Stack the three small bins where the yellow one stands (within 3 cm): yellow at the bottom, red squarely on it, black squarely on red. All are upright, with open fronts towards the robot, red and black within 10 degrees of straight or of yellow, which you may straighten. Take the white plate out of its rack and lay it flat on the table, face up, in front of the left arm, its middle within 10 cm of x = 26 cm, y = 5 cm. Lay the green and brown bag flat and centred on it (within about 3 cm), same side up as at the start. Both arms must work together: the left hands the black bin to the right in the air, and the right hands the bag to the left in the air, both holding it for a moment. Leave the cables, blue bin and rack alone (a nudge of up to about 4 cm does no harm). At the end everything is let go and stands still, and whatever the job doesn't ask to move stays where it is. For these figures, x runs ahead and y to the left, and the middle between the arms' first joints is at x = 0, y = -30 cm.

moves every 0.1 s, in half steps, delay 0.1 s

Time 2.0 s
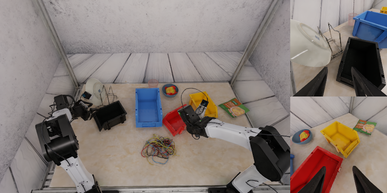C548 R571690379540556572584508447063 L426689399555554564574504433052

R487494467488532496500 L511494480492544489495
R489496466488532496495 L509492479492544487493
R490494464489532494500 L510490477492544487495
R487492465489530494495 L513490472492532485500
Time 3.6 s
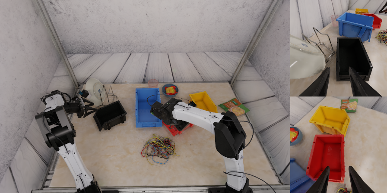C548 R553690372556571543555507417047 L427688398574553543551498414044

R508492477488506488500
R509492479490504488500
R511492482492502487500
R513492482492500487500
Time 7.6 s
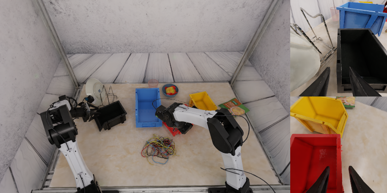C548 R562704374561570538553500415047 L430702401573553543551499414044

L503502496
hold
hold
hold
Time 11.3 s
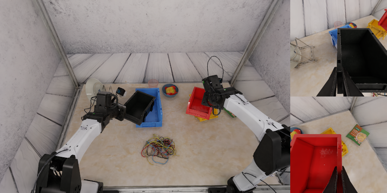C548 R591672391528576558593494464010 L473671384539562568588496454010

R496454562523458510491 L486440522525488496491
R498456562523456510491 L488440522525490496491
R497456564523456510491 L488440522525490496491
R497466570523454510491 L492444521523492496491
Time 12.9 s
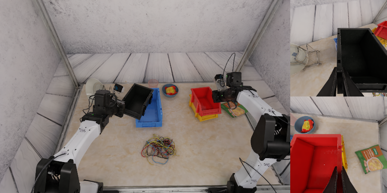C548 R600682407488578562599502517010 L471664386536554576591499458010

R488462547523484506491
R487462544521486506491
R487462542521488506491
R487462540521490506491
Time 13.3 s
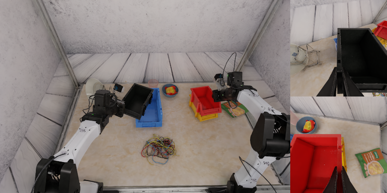C548 R600682409486577562598502520010 L471664386536554577591499458010

R488462538521490506491
R488462537519492505491
R488462537519492507491
R488464535519494505491
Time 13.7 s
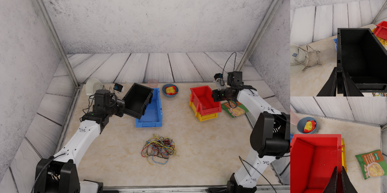C548 R599681410484576563597502523010 L471663386536553577591499458010

R491466527517496505491
R495476517512498502491
R498484510506500501491
R499490504
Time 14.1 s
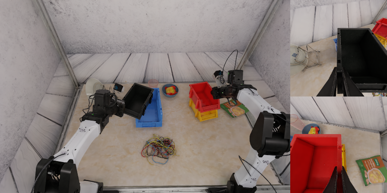C548 R598678414481571568597502525010 L471663386536553576591499458010

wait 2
R501504496
R503504496
R503504496
R501504496
R501504496
R501504496
R503502496
R503502496
R503502496
R501504496
R501502496
R501502496
R501502496
hold
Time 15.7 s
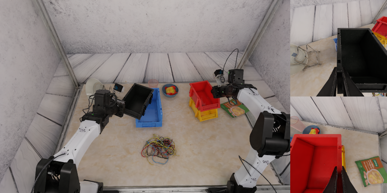C548 R598677414482571568597502524010 L471664386536554576591499458010

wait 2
R513504506500498502491
R526508512500496502491
R532510517500494502491
R527510521500492502491
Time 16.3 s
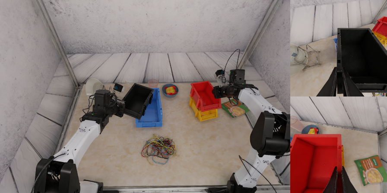C548 R602678414482571568597503523010 L471664386536554576591499458010

R509512518500490502491
R496512513500490502491
R490514511500490502491
R488516510502492502491
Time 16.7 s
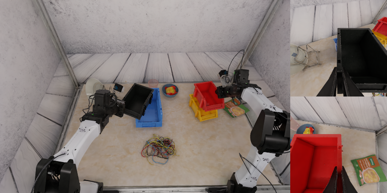C548 R605679415482572567597503523010 L471664386536554576591499458010

R490518511502492502491
R490520511502494502491
R490526511502494502491
R490530509500494502491
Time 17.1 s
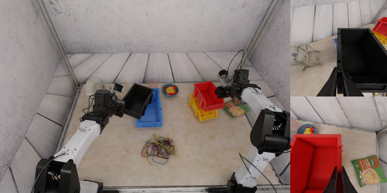C548 R605679415482571568597503523010 L471664386536554576591499458010

R491530507500494502491
R490524509500494502491
R490522509500494502491
R490518509500494502491
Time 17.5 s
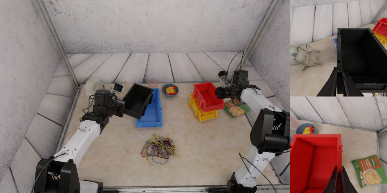C548 R605681415482572567597503523010 L471664386536554576591499458010

R490518509500494502491
R491516507
R493508505502496500527
R496502501502496500527
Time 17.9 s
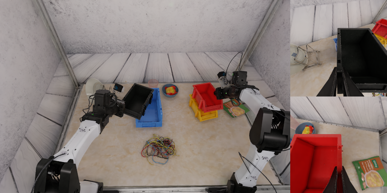C548 R605683416480571567597504525014 L471664386536554576591499458010

R496500499500498500521
R499506496
R503480480 L519500495500492500491
R506454466 L538500488500486500491
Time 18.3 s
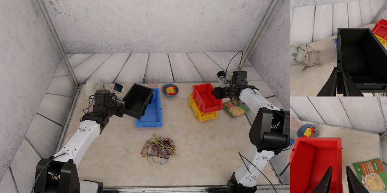C548 R604682417479570568596504526035 L471664386536554576591499458010

R506452466 L534500489500484500491
R498420461 L541500486502480498491
R492394460502504498500 L533498487502472498491
R493398466504506499500 L520498491502472498491
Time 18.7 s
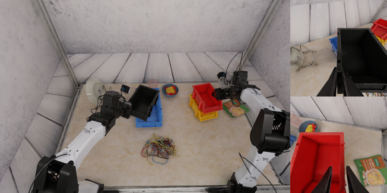C548 R603679412478573564596505527035 L479664384532555577593499462010

R476400464500508498500 L522496489505474497491
R462412457494512499500 L520496491505472497491
R457422454490514498500 L519496493504470499491
R453422452490518498500 L523498494504470499491
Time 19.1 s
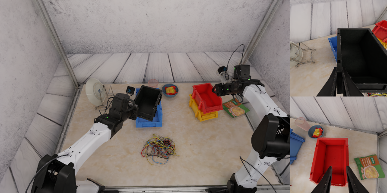C548 R596668409478573564596505527035 L486664381526555579595499469010

R454422450490520498500 L525498496504472499491
R452424447490522498500 L521494497505470497491
R469436454492520499500 L510490500505474497491
R470442450492522497500 L511490498505474497491
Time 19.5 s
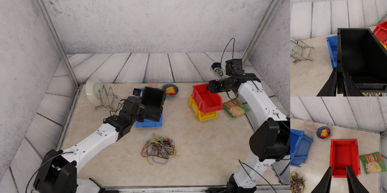C548 R585660405479576562597506525035 L492665379521555581597499476010

R466444448494522497500 L513494496504474499491
R452438446494522497500 L519498493504472501491
R463440453498520498500 L513500492502476500491
R467440454501522496506 L511498492502474500491
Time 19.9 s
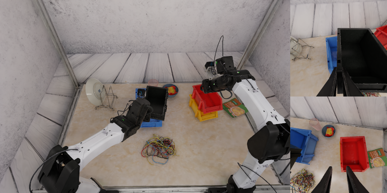C548 R574655400482578560597506521035 L498664378516554583598498482010

R468450450499524496506 L510498491502474500491
R456450446499524494500 L513496492504472503491
R471454457501520496500 L505500493504476503491
R474460459503520496500 L506502491504476503491
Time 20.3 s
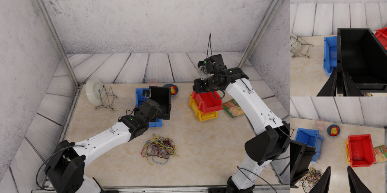C548 R563650394485579559598505519040 L503664377511553584599497489010

R474470459503522494500 L502502490502476502491
R470470459503522494500 L503498492504476503491
R455470456507520495500 L501498494503476505491
R454476458509522495500 L500500490503478505491
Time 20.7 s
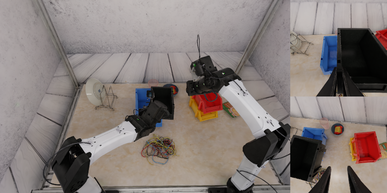C548 R553649389487579560599504516040 L506664376507554584600496495010

R477484470507522495500 L493502493503482505491
R480488472507522495500 L487502494503484507491
R485494477507524495500 L485502495503486507491
R492494485507522495500 L485500495503486507491
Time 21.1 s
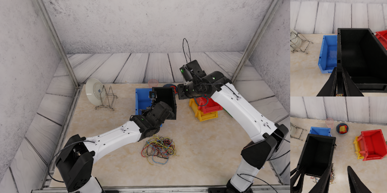C548 R544648384490578562599504512040 L508664375504554584600496498010

R488500484507518495500 L484500497505488507491
R494506489505518493500 L485500495505488507491
R497508491505518493500 L487500496505490507491
R503510496503516492500 L486502498503492507491
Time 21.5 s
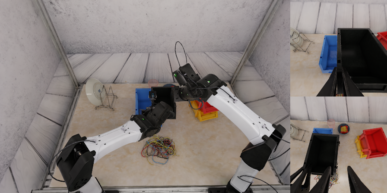C548 R539648380491576564599504510040 L507664375501553585600497500010

R506510499503514492505 L488502500501494504491
R508510499503514492505 L490502500
R505510497505514493500 L496502499
R502510498505512493500
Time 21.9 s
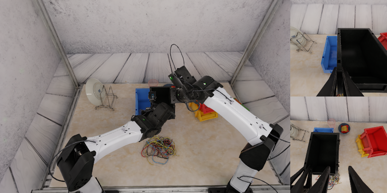C548 R537649379492576565600504508045 L506664375498552585600498503010

R502508498505512493500
R504506501505512495500
R508504503505512495500
R513504506505512493500
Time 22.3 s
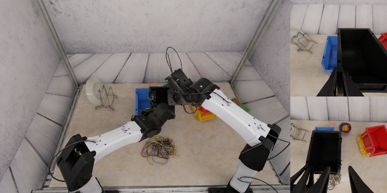C548 R534650378492575565600504508045 L506664375498552585600499503010

R517504507505512493500
R517504507503512492500
R515504507503510492500
R515502507503510494500
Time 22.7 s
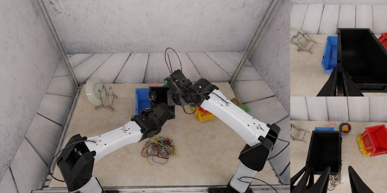C548 R535650378494575566600503506045 L506664375498552585600499503010

R513500504503508494500
R512498502503506496500
R508500499
R505500497
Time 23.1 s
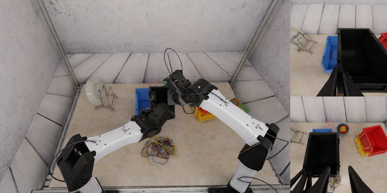C548 R536650379497574568600501502045 L506664375498552585600499503010

R503502496
R503502496
hold
hold
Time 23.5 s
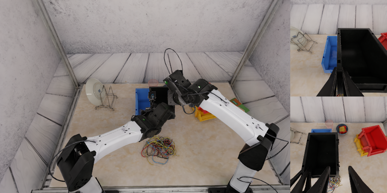C548 R536650379498574568600501502045 L506664375498552585600499503010

R497522518
R492544539502498502500
R492540539
R485544552505496505500
R480542562507494507500
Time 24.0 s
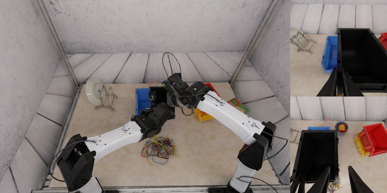C548 R537657382500575567600499501045 L506664375498552585600498503010

R479546567507494507500
R480552570507494507500
R481534552507494507500
R483512532507494507500
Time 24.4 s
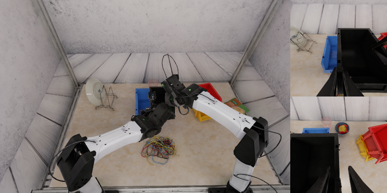C548 R536667390500574567600499501045 L506664375498552585600498503010

R483492519507494507500
R485488516505494507500
R490492513503496507500
R490492513503496507500
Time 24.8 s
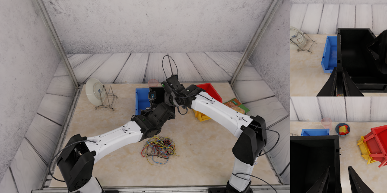C548 R535667391499573568600500502045 L506664375498552585600498503010

R490492511503496505500
R493494507
R495496505502498502460
R499496504500500502460
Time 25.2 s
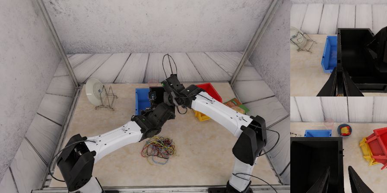C548 R534666392496572569600502504026 L506664375498552585600498503010

R502498502500500500474
R500498500500500500490
R498498500500500500490
R498498500500500500490
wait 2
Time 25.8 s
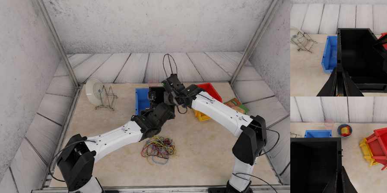C548 R534666392496572569600502504010 L506664375498552585600498504010

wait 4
L500500500500500500531
L500500500500500500531
L500500498500500502524
R502494500 L498504498
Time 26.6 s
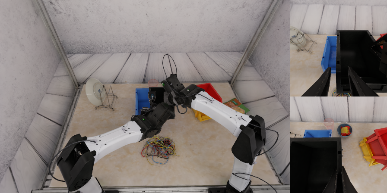C548 R534667392496573568600501504010 L506663375499552586600497503039

R502490500 L494490473
R502490500 L490476448498498500500
R500492500 L475470443497496493500
R500492500 L455462452496490485500
